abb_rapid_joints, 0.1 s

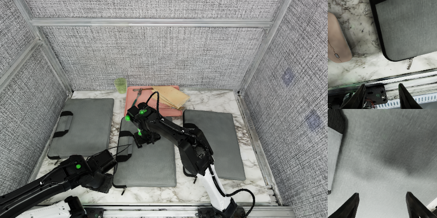R joints 46 130 115 -71 0 20, 315 28 76, 5 5 -100, 44 -90 -2, 68. L joints -49 57 43 -70 -4 -37, 109 195 99, 12 -3 -99, -20 -98 1, 47. Camera -116 -54 887, 63 0 -78, 0 -100 0
T_ROB_R: MoveAbsJ [46.1,129.7,114.7,-70.9,-0.3,19.5], vmax, fine, tool0;
T_ROB_R: g_MoveTo 67.8;
T_ROB_L: MoveAbsJ [-49.3,56.8,43.0,-69.9,-4.3,-37.2], vmax, fine, tool0;
T_ROB_L: g_MoveTo 47.4;

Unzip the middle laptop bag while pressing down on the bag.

T_ROB_R: g_MoveTo 66.7;
T_ROB_L: MoveAbsJ [-61.4,57.8,43.6,-65.1,-8.7,-44.5], vmax, fine, tool0;
T_ROB_L: g_MoveTo 38.6;
